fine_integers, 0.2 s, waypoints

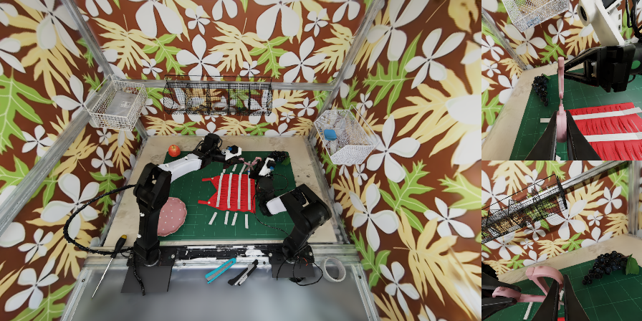R 391 -181 184, 100 -2 5, -1 -93 -36, 9. L 403 -91 178, 2 -94 -33, -97 6 -23, 9. Camera -119 -60 880, 60 -3 -80, -2 -100 2
39097,-18097,18416,-19737,3910,-20811,859,40272,-9144,17814,13159,-16554,11942,913

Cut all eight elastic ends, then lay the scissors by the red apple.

38985,-18296,17910,-19478,3987,-20892,0,40271,-9216,17310,12876,-16583,12052,0
